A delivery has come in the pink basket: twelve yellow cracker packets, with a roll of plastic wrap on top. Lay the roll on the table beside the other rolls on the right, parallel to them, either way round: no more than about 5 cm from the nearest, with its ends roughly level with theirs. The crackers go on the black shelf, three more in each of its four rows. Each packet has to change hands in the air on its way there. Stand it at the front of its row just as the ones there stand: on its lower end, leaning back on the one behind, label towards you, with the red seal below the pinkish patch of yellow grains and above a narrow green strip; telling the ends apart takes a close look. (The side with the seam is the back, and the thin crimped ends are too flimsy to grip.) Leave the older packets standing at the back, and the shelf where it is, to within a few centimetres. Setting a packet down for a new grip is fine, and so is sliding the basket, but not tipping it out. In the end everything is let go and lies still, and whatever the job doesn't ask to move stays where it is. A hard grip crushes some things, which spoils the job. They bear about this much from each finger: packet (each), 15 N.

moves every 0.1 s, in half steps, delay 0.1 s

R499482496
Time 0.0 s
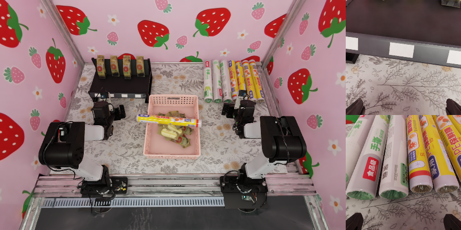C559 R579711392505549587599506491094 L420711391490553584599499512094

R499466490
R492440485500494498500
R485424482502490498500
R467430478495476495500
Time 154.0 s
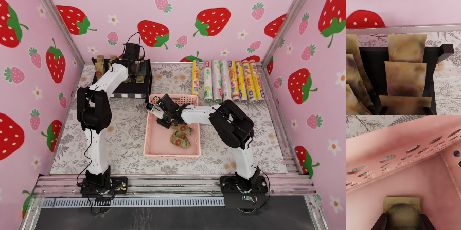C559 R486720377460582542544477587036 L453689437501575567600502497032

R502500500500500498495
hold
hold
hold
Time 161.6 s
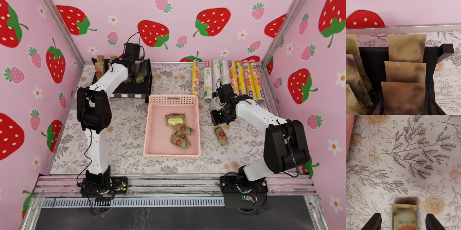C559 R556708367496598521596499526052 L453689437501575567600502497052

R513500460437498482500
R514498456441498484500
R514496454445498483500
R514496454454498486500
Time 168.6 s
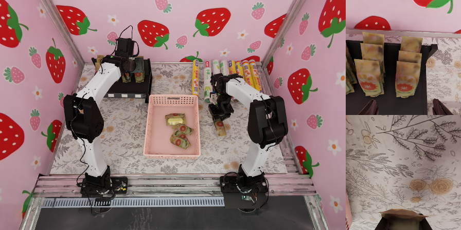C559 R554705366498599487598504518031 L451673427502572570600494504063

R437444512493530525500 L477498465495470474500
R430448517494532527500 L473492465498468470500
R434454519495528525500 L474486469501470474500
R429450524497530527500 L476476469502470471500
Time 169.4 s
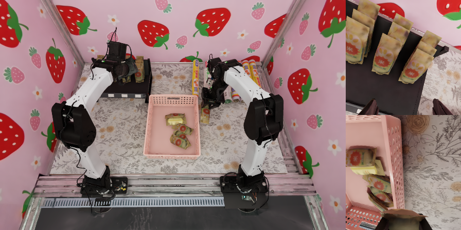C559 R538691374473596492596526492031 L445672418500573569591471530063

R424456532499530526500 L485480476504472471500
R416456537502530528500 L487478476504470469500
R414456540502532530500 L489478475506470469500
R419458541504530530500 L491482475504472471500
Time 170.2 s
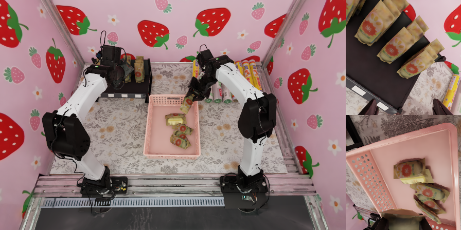C559 R517683383453588502583544467031 L442669410500571570569449551063

R404460551506530533500 L495482476506470469500
R406460553508530531500 L497488474504470471500
R400460554508530533500 L499490474504470471500
R398458554508530533500 L501488474504470471500
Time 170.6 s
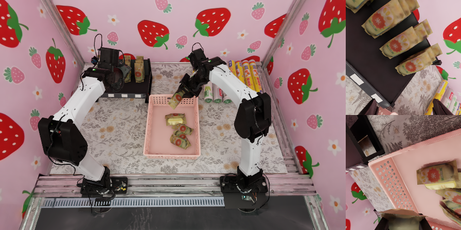C559 R506682388446583510573553456031 L441667407500570571554440559063

R400458554510530533500 L501488476504470473500
R399458556510530533500 L507488475504470473500
R397460560512532533500 L509488475504470471500
R399460562512532531500 L506490473504470471500
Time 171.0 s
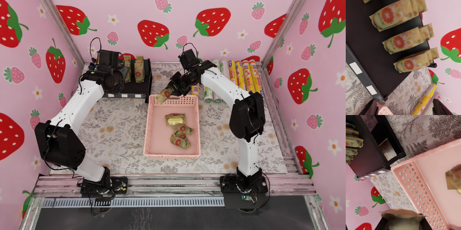C559 R493681393438577517560560448031 L442666403500569572537433564063

R399460562512532533500 L506492473504470471500
R399458562514532532500 L506492473504470473500
R399456562514532532500 L509492475504470473500
R397456560514534532500 L509494475504468471500
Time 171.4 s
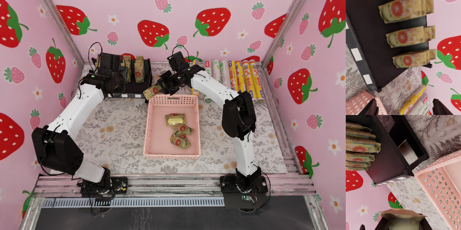C559 R479682398434570527547566441031 L443666400500568573519428566063

R399456558514532532500 L509496475504468473500
R410456554514530530500 L507496477505470475500
R435454545514524526500 L502496484504478481500
R447454541511522525500 L499502494502480484500
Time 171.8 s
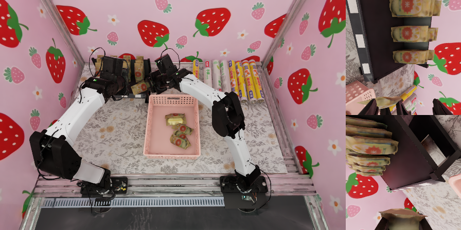C559 R466683404432564536533571437031 L446666396500567574502426567063

R452452537511518523500 L500506500502482486500
R448454535513516522500 L500510502502484488500
R449458527513514519500 L502514502501486490500
R456462520510512517500 L502512502501488494500
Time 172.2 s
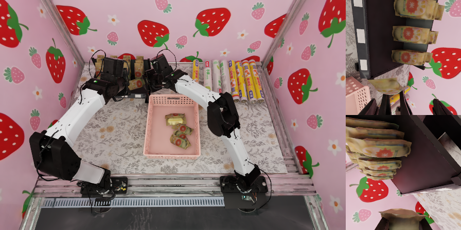C559 R461682408432559542524573436031 L446666396499566575492425565063

R462462519510510517500 L503512506501492496500
R468460518510510517500 L501516510500494498500
R468460520512508517500 L500518512
R466460519512508515500 L498522514498494500500
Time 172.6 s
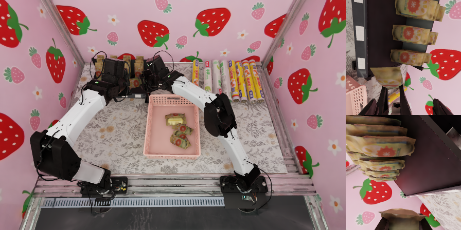C559 R457682409432558545520574435031 L446666397499564576488424564063

R466460517512506515500 L498526514496494501500
R471460512510506513500 L499524510496496501500
R477462511510504513500 L499520506496496501500
R481464511510504513500 L498516502
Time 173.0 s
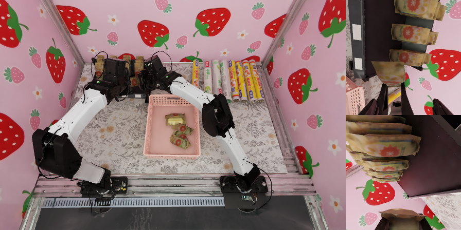C559 R455682410432556547517575436031 L447667399499564577487424563063

R481464511510504511500 L496516503496496501500
R483466510510504511500 L496518501494496503500
R483466508510502511500 L496518501494496503500
R485470506509502509500 L496516501494498503500
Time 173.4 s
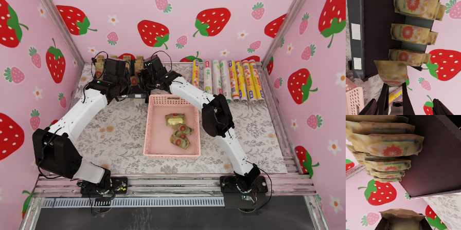C559 R454680411431554548515576436031 L447668399499564577486424563063

R486476504507500507500 L498512498
R492482503505500505500 L498506498
R496494503 L497504496
L497504496
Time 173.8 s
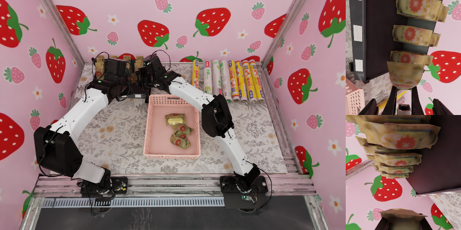C559 R453677411430550550512578439031 L447669399498565576486424564063

R502506500 L499502496
R502506500
R502506500
R502506500
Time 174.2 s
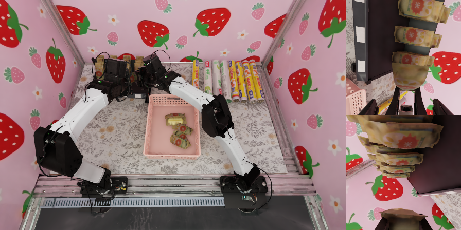C559 R452677411429550551512579439031 L447670399498566575486425565063

R502506500
R504504499
R502504500
R502504498
R502504498
R502504498
R502504498
R502504498
R502504498
R502504498
R500504498 L494506517506496503500
L490514530511494507500
L490514532511496507500
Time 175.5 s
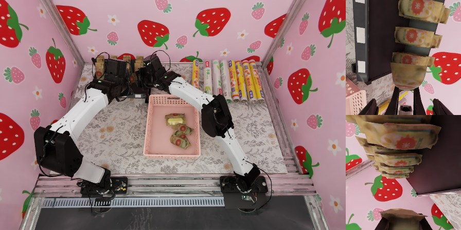C559 R453677411430550550512578439031 L446670400497565576486425564063

L492520531509498505500
L492516531507498505500
L492516529507498505500
L492516527505500505500
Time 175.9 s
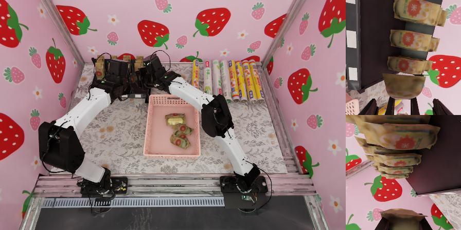C559 R453678411430550550512578439031 L446673404494563578486423562063

L492510519
L492510517504502503495
L496512517502502502495
L496516519502502502495
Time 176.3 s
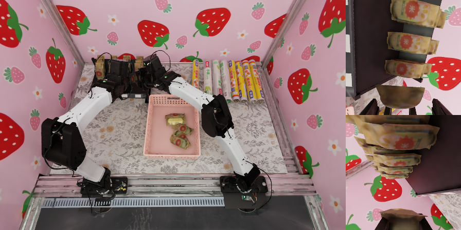C559 R453678411430551550512578439031 L445674407493562578486422561061

L496520519500502502495
L498512514500502502495
L499506510502504502495
L501502508502504502495
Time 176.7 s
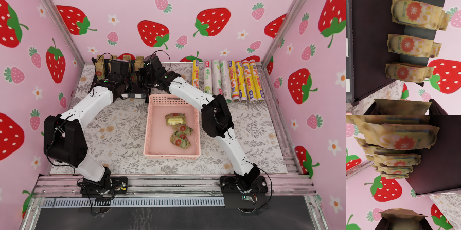C559 R453678411430551550512578439031 L444676408493562578486422561054

L501500506502504502495
L501500506502504502495
L501500506502504500495
L501502504502502500495
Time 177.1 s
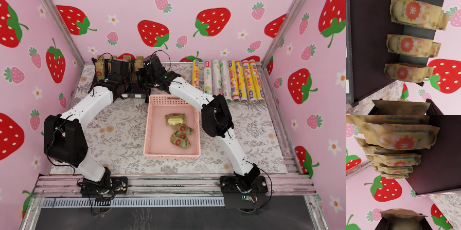C559 R453678411430551550512578439031 L444676409493562578487422561047

L502504502500502500495
L502502502502502500495
L500502502502500500495
L500500502502500500495
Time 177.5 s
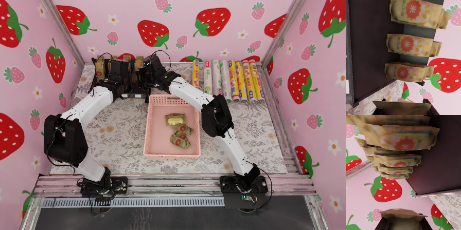C559 R453678411430551550512578439031 L444676409494562578488422561040

L500498502502500500495
L500496502502500500495
L500496502502498500495
L498496502
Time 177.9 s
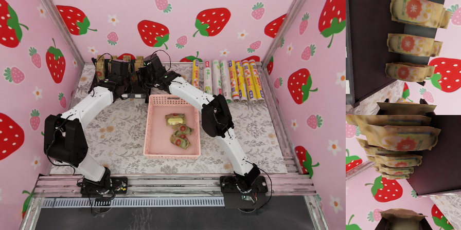C559 R453677412430550551512578439031 L445677409494562578488422561033

L498496502
L498496502
L498496502
L498496502
L498496500
L498496500
hold
L498496500
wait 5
R500502498500500498530
R500502498500500498530
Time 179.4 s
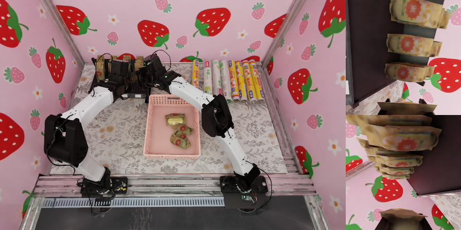C559 R453677412430550551512578439038 L444677409493561579488421560032

R500500500500500500516
R500494500 L505504495
R498488500 L505506495496504499500
R500490500 L505504495496504499500
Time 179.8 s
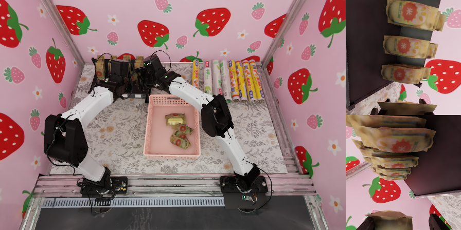C559 R453679411430552550513577438060 L444676410492560580487420559032

R518486500 L488506498496506501500
R538486497 L472508500494508503500
R565482485505492495500 L458508502493514509500
R585468474509486489500 L448502507496518517500
R586466466514476482500 L447494513499524524500
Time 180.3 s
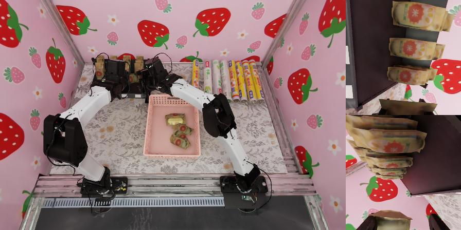C559 R458681409430553547518577439060 L439678410494564577491423563032

R571464460519468477500 L463494511498534529500
R552466449523460475495 L479494511494542531500
R545474442525458473495 L483494512494546533500
R546480437522456471495 L482494515493546535500
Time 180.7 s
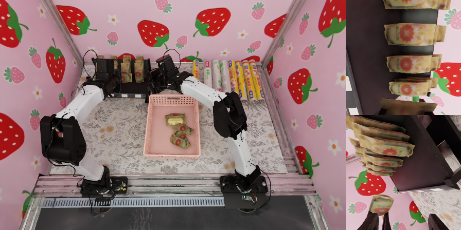C559 R467680404430558541536579450056 L431676411496564577509423564032

R548484437522456469500 L481506511489546536500
R550482439522456469500 L481512509485546536500
R557484440522456469500 L481514507485546536500
R559486440522456469500 L481512507487548536500
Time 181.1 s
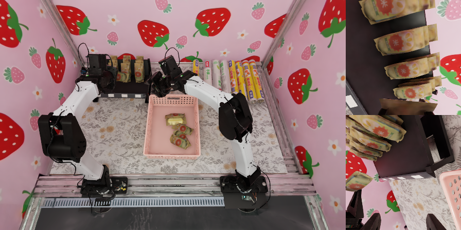C559 R471680396431564533555576465054 L427675414499566575529428563032

R559488440522456469500 L480514505487548536500
R558490438522456467500 L480514505487548536500
R558490438522456467500 L480512505487546536500
R560490436520456467500 L478512505487546536500
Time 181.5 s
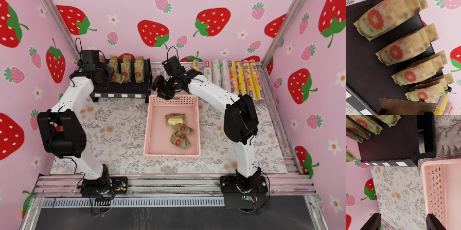C559 R478681389435572525571569487054 L422676415502569572552437559032

R560492436520456467500 L478512505485546536500
R560494436520456465500 L478512505485546536500
R562496435522458465500 L478514503485546536500
R562496437522458465500 L478516501484546534500
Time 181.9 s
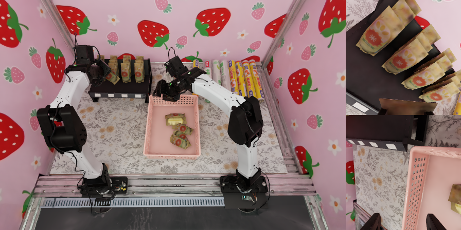C559 R484681382442579519581558510054 L417675418503573568571450550032

R562496433522458465500 L476516501484546534500
R560494436522458465500 L476516501484546534500
R562496437521458463500 L478516501484546534500
R563498439521458463500 L478516501484546534500
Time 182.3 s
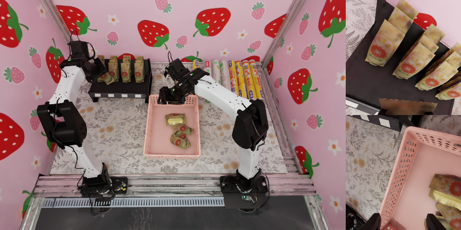C559 R492681373452586516584541536054 L411675419503577563588468536032

R564498439521458463500 L478516501484546532500
R566500439521458463500 L476516501484546532500
R566498439521460463500 L476516501484546532500
R565498441521460463500 L476520503484544532500
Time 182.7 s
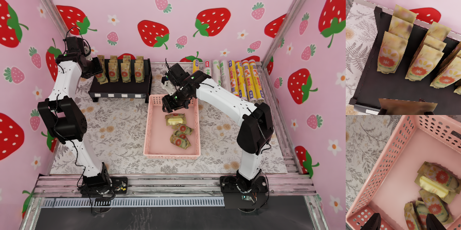C559 R497682366461591515580525554054 L406675421501580560596482522032

R563498443522462465500 L476522503486544530500
R551496461515474474500 L486522500487532520500
R546504470511480478500 L486530504490524513500
R541508478510486483500 L489532510491518509500
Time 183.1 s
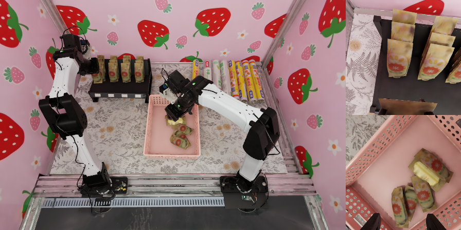C559 R502682359471594517571509570054 L402676423500583556600496506032

R539514475508488483500 L488534514493516507500
R531508478506490487500 L488532514495512507500
R524498485507494493500 L493524509495510505500
R523498489505496495500 L495518509496508503500
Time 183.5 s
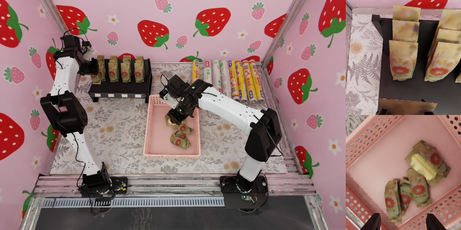C559 R505685357476596517566503575054 L400679424500584554600500501032

R521502491506498497500 L495518511498506500500
R519504491 L495520509498506500500
R517508492 L495524509498506500500
R515504492506500497500 L495522511498506500500
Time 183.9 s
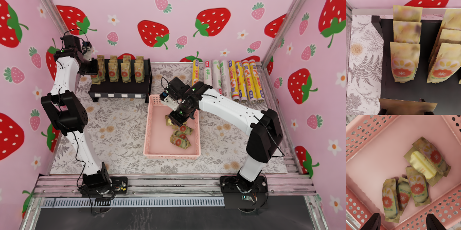C559 R507688356478596518564501577054 L400680425500585553600501500032

R515496494 L497518510
R513490494 L499514510
R515488494 L499508508
R515490494 L501506508
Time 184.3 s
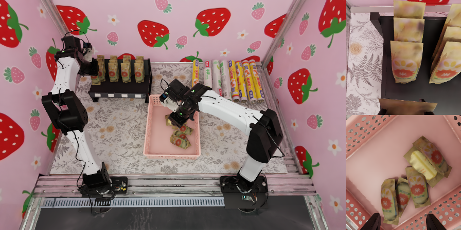C559 R507689356478596518564500577054 L399682426500585552600501499032

R515490492 L501506508
R513490494 L501506506
R510494497 L501504506
R508502497
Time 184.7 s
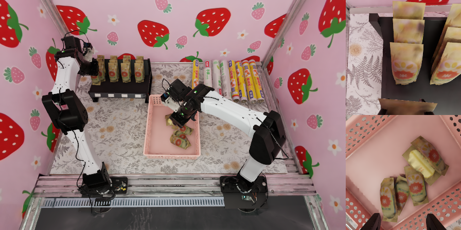C559 R508687356477595521564498577054 L399683426500585552600501498032

R506506497
R504504497
hold
hold
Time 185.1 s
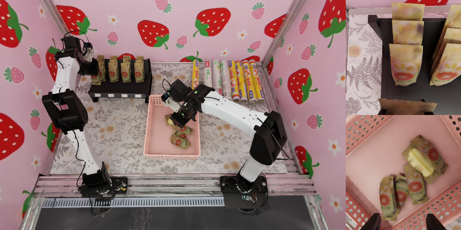C559 R508687355478595521564498577054 L399683427501585553600501497032

hold
hold
hold
R501508492497498494500
R502518482494496489500
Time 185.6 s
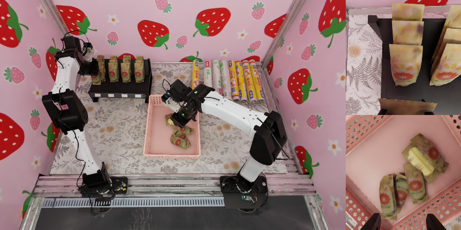C559 R509688355479596520564498577054 L399683427501585553600501497032

R504532467491494479500
R506546457488490471500
R510558452485490466500
R512558456485492466500
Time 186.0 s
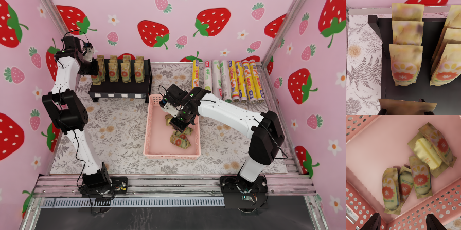C559 R509691350486598516560495580054 L399683427501585553600501497032

R513550462488494469500
R511534476491498479500
R511528480493498481500
R510526483494498483500
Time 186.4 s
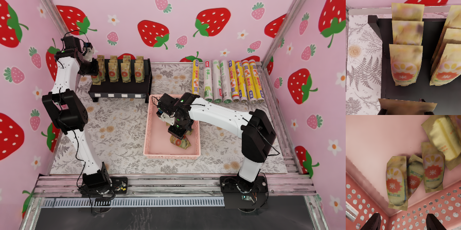C559 R510696344498599511555492583054 L399683427501585553600501497032

R510528481493498481500
R508528481492498483500
R508524485494498485500
R506522487494498487500
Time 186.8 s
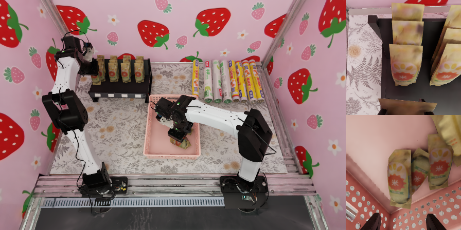C559 R510699342503600509553491584054 L399683427501585553600501497032

R506522485494498485500
R506524485494498485500
R505520489494500487500
R503512496497500490500
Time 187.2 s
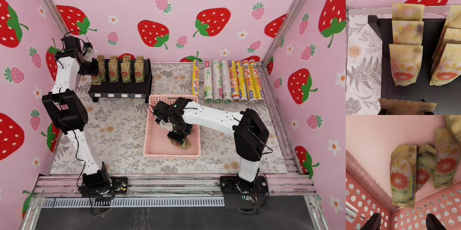C559 R511701340508599507551490585054 L399683427501585553600501497032

R504508497497502494500
R502506500
R502506498
R502506500
R502506500
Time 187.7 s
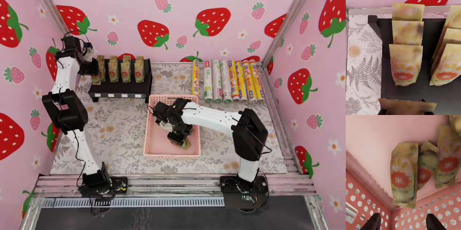C559 R511702340509599506552490585054 L399683427501585553600501497032

R502506500
hold
hold
hold
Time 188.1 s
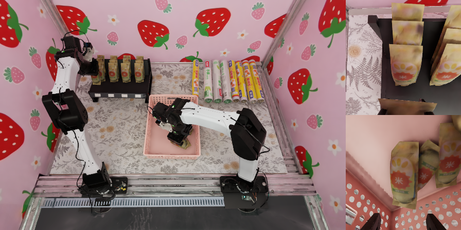C559 R511702339511599505552490585054 L399683427501585553600501497032

hold
R500506500 L500502502
R502512500 L501504506
R504516499 L501506508
R504522499 L501510510
R508528499 L501512510
R508528499500502498500 L501512510
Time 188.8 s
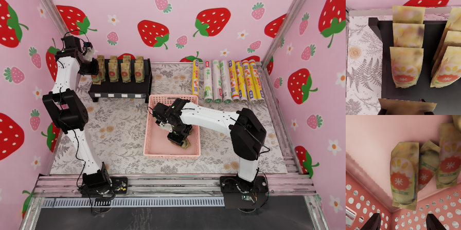C559 R511703339511599505552490585054 L399683428501585553600501497032

R506528501 L501510510
R504528501 L503508510
R506530501 L504508512
R508530499 L506508511
